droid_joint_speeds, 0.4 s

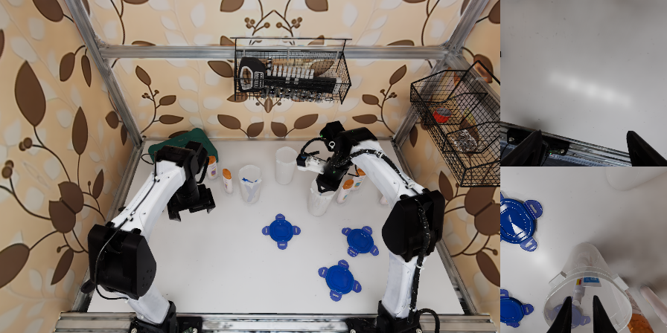R joints 17 116 110 -77 -6 -43, 392 -167 144, 8 14 -99, 87 -49 0, 20. L joints -15 95 88 -84 -1 -33, 281 237 166, -2 2 -100, 33 -94 -3, 81. Camera -119 61 887, 63 1 -78, 0 -100 -1

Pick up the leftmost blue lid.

[0.00, 0.07, 0.49, -0.23, 0.03, 0.04, 0.79, 0.36, -0.02, 0.09, -0.10, 0.01, 0.38, 0.15]
